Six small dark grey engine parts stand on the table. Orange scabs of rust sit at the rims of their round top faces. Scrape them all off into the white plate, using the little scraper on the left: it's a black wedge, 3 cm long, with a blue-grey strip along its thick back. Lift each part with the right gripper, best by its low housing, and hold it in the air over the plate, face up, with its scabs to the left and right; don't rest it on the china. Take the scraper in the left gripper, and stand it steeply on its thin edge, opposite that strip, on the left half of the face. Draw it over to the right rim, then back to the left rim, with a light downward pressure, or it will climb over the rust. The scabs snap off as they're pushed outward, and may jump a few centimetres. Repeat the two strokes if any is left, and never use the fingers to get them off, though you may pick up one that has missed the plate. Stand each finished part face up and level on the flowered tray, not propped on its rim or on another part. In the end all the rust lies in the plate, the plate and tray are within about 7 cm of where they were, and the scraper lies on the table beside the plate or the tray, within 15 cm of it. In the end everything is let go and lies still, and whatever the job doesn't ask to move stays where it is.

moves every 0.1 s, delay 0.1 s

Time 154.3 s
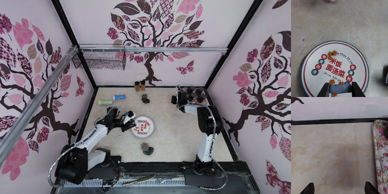C551 R574709415499557582600500501066 L487695344581553525533494406030

R423501496501462500500
R422503497501462500500
R421509495499462500500
R422516491496462499500
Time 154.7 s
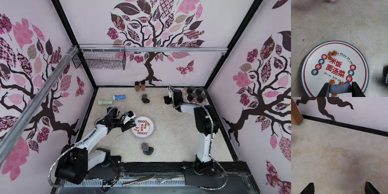C551 R552706415472555579594500534066 L487695344581553525533494406030

R423519489495462498500
R429518487495464498500
R435519485495466498500
R446519484495471499500
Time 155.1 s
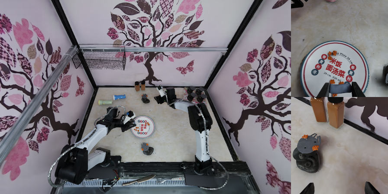C551 R531706416448555565577499563067 L487695344581553525533494406030

R455520484495475499500
R467520485495480499500
R476519486495485499500
R484517487495489499500
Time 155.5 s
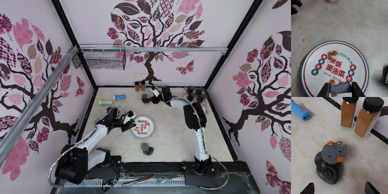C551 R519707415436556553563498578067 L487695344581553525533494406030

R489516489496492499500
R492515490496494500500
R492515491496495500500
R493515491496496500500
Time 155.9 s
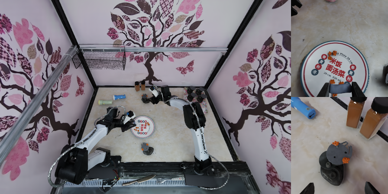C551 R517708414434557550559499580067 L487695344581553525533494406030

R493515492496496500500
R494513493497496500500
R495508495498497500500
R497502498
